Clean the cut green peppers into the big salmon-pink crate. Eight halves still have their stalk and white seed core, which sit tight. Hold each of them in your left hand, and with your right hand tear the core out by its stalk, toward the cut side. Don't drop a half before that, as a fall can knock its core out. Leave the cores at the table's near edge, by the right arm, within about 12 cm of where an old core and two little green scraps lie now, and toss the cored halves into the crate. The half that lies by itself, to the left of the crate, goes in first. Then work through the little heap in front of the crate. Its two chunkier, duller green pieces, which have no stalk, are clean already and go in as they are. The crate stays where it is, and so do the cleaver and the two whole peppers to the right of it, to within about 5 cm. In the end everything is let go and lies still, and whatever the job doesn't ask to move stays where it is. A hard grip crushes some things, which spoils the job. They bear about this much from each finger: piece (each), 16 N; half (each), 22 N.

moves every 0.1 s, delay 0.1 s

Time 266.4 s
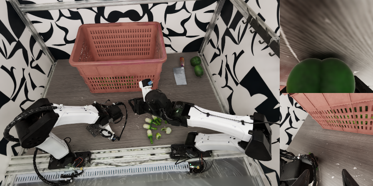C555 R491657349435549558576546546051 L438707339462588528436497423079

L503501502501500498493
L503500502501500499493
L502500501500500499493
L501500500500500500493
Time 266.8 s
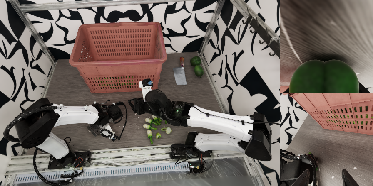C555 R491657349435549558576546546051 L438708339463589529436498423069

L501500500500500500493
L500500499500500500495
L500500499500500500495
L500500499500500500495
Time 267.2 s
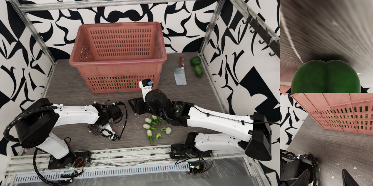C555 R491657349435549558576546546051 L438708339464589529436499423066

L500500500500500500507
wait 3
L501489499
L502477498
L505463500500500498500
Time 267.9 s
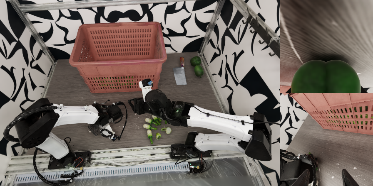C555 R491657349435549558576546546051 L438707339463588528436498423066

L511451504502499494500
L511458504502499494500
L510468503501499489500
L509476503500499484500
